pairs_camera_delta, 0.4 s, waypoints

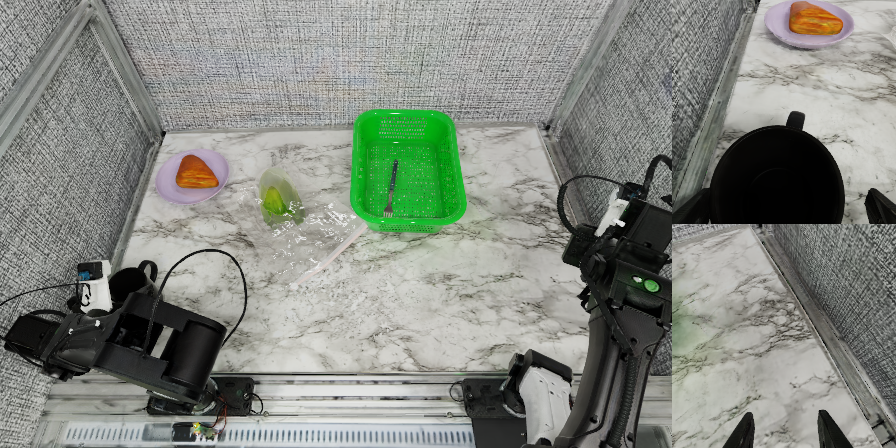R 450 30 725, 34 -21 91, 90 34 -26, 36. L -429 138 842, 0 -44 90, 100 -6 -3, 91. Camera 863, -3 -56 -83

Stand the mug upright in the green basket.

R: position x=+0 y=+0 z=+0 rotation rx=-0.1 ry=-0.1 rz=+0.0 grip=+1 | L: position x=-8 y=-4 z=+20 rotation rx=-1.2 ry=-1.6 rz=-0.6 grip=-1
